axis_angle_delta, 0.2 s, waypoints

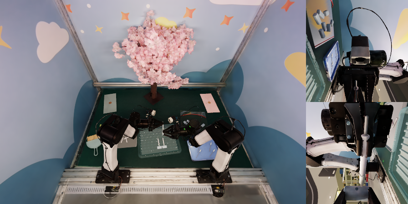R 223 -10 142, -8 100 0, -1 0 -100, 31. L 291 6 135, -1 -100 -1, 2 -1 100, 4. Camera -128 66 883, 63 0 -77, 0 -100 0

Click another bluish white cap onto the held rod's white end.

right position: 0.2 -0.1 -0.5; rotation: -0.48 0.84 -0.25 1.3; gripper: 2.5
left gripper: 0.1
